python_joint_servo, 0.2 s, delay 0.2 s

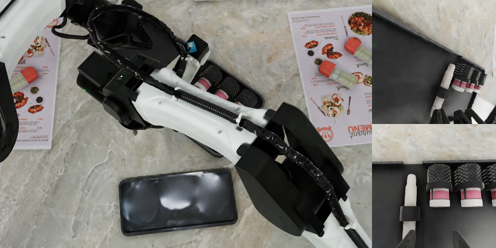R joints 53 138 114 -66 40 92, 370 -5 57, 50 -40 -77, -63 -78 -1, 36. L joints -16 137 117 -57 39 -10, 458 65 80, -3 -65 -76, -16 -74 65, 0. Camera 3 -4 850, 36 0 -93, 0 -100 0
right.servo_j([0.923, 2.410, 1.987, -1.151, 0.701, 1.599])
right.gripper.move(0.036)
left.servo_j([-0.272, 2.389, 2.037, -1.001, 0.683, -0.183])
left.gripper.move(0.000)

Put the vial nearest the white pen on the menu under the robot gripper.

right.servo_j([0.931, 2.418, 2.009, -1.211, 0.782, 1.625])
right.gripper.move(0.035)
left.servo_j([-0.262, 2.402, 2.054, -0.984, 0.652, -0.220])
